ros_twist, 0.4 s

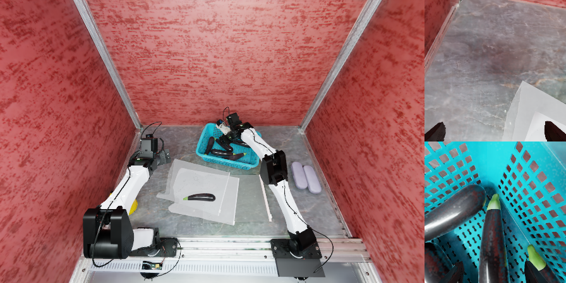R 565 -16 72, 42 36 -84, 70 -72 4, 55. L 366 332 173, 66 19 -73, 26 -96 -1, 91. Camera -116 49 880, 64 1 -77, 1 -100 0

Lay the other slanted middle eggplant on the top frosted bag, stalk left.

right_twist: {linear: {x: -0.008, y: -0.004, z: -0.058}, angular: {x: -0.03, y: 0.10, z: 0.00}}
right_gripper: {position: 0.055}
left_twist: {linear: {x: 0.000, y: 0.000, z: 0.000}, angular: {x: 0.00, y: 0.00, z: 0.00}}
left_gripper: {position: 0.091}
